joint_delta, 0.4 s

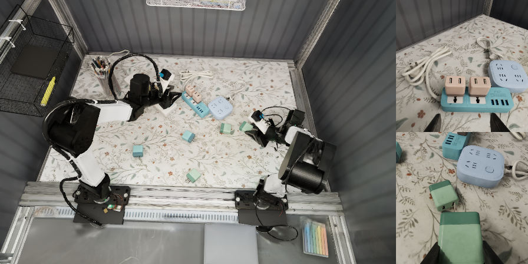R joints -23 82 32 -20 -52 -72, 279 -272 71, 48 67 -57, 84 -54 8, 39. L joints -23 100 50 26 24 8, 413 51 138, 60 -70 -38, -75 -66 4, 49. Camera -190 -47 900, 47 0 -88, 3 -100 2

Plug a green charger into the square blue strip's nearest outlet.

R652516679296699490489 L500500500500500500498
